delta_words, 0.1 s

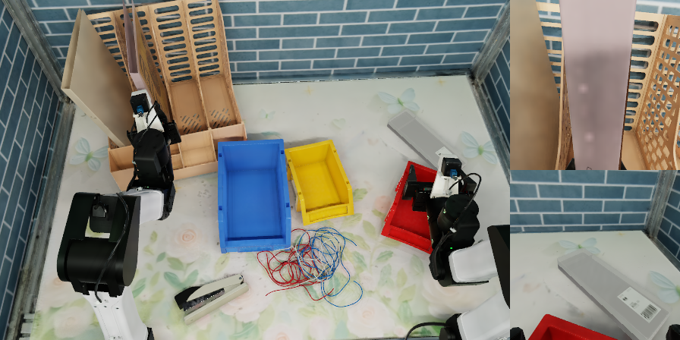R 384 865 522, 12 16 98, 99 -7 -11, 88. L -238 791 644, -21 4 98, 97 -9 21, 18. Camera 979, -1 85 52, 100 1 0

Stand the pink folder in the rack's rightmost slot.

L left 1 up 8 near 5 ccw 1 tipleft 1 close 18
